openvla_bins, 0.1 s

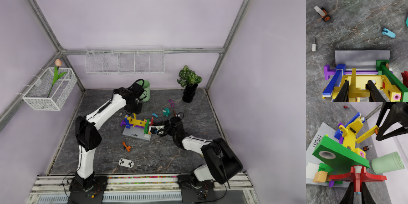R 10 144 857, -76 -21 62, 15 -98 -14, 14. L -114 63 873, 6 40 92, 97 18 -14, 27. Camera 878, 0 -63 -77

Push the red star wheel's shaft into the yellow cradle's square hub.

125 128 129 126 129 127 0 128 128 128 128 128 128 1
